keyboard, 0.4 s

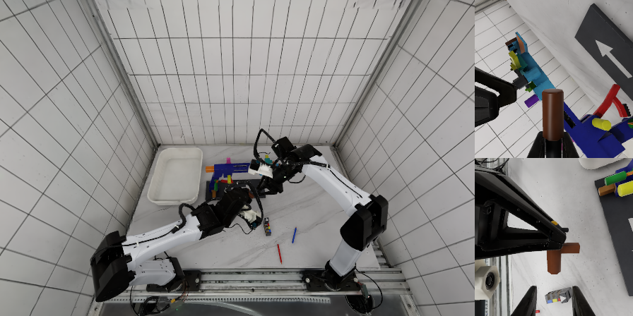R 89 656 391, -64 75 -15, 14 30 94, 29. L 29 666 390, 38 48 79, -63 76 -16, 11. Camera 893, 0 76 65, 100 0 0

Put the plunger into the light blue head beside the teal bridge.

R> r1 w1 L> x11
